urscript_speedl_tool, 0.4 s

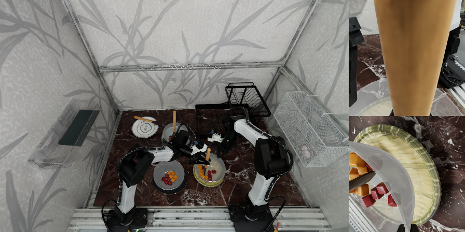R 222 807 406, -36 88 -30, 66 47 59, 5. L 144 760 351, 89 16 -42, -40 -15 -91, 17. Camera 904, -3 75 66, 100 4 0

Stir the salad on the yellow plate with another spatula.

speedl(in_tool([0.000, 0.000, 0.000, 0.00, 0.00, 0.00]), a=5) # right
rq_move(251) # right
speedl(in_tool([0.030, -0.031, 0.100, -0.16, 0.00, 0.29]), a=5) # left
rq_move(255) # left
